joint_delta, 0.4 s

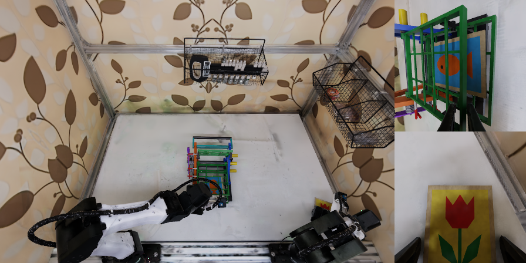R joints -70 61 15 -18 -25 -41, 137 -469 14, 52 -22 -82, -39 -92 0, 93. L joints -63 74 38 -18 -20 42, 198 46 98, 55 -34 -76, -81 2 -59, 15. Camera -130 63 898, 63 0 -77, 0 -100 0

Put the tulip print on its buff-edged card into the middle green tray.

R500500500500500500495 L500501500502500500499
